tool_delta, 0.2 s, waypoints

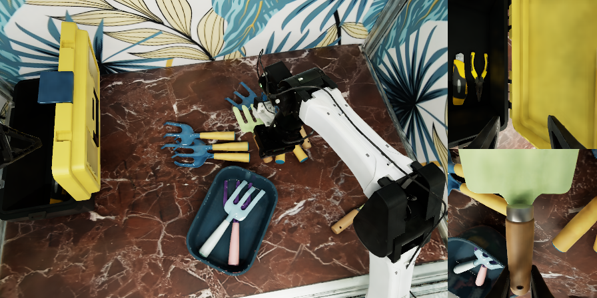R 108 657 272, -20 97 -13, 93 23 30, 22. L -367 487 211, 38 79 47, 85 -50 15, 51. Camera 757, 0 92 40, 100 0 0

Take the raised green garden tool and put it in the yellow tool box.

R487445448525507500478 L497558460485510498501
